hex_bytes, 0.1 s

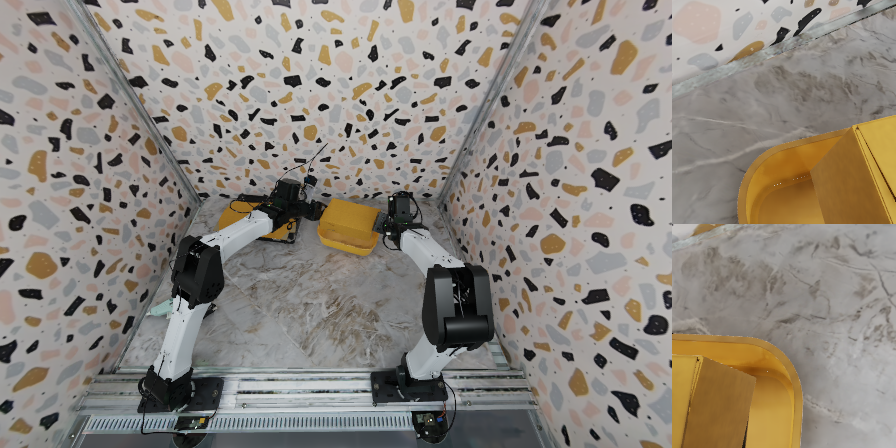R 189 640 538, 0 70 72, 95 22 -21, 52. L -49 632 616, 59 50 63, 79 -19 -59, 52. Camera 791, 1 77 64, 100 -2 0

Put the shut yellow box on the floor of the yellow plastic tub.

82C8228527F480D8057468147DF86180280C805733
